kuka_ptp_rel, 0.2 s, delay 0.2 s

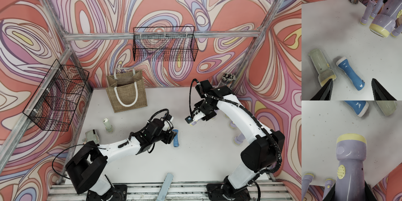R joints 19 99 96 -76 4 -101, 341 -199 198, 20 0 -98, 85 49 18, 36. L joints -49 89 48 7 3 -13, 283 -32 138, 50 -66 -56, -68 -70 22, 64. Camera -94 65 882, 63 1 -78, -1 -100 -2

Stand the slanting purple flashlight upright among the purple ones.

R: PTP_REL {A1 -1.74, A2 -0.05, A3 -2.79, A4 2.44, A5 4.96, A6 -0.85}
R: GRIP(0.0)
L: PTP_REL {A1 -3.06, A2 2.90, A3 3.52, A4 -4.00, A5 -6.93, A6 -4.95}
L: GRIP(64.8)
